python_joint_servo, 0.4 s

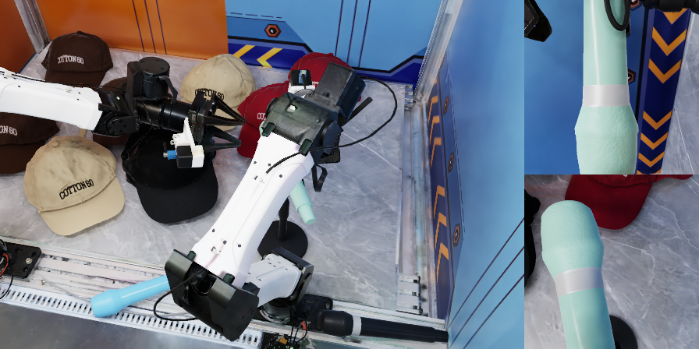R joints -23 46 72 -81 -26 -31, 171 -300 282, 63 20 -75, 28 -96 -1, 64. L joints -53 105 70 23 37 95, 232 -176 238, 0 -98 -17, -3 18 -98, 55. Camera -423 -351 881, 65 12 -75, 19 -98 0
right.servo_j([-0.402, 0.807, 1.249, -1.422, -0.449, -0.539])
right.gripper.move(0.064)
left.servo_j([-0.925, 1.834, 1.216, 0.404, 0.638, 1.663])
left.gripper.move(0.055)

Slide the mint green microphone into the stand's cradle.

right.servo_j([-0.383, 0.813, 1.288, -1.401, -0.444, -0.507])
right.gripper.move(0.065)
left.servo_j([-0.919, 1.808, 1.199, 0.403, 0.642, 1.665])
left.gripper.move(0.056)
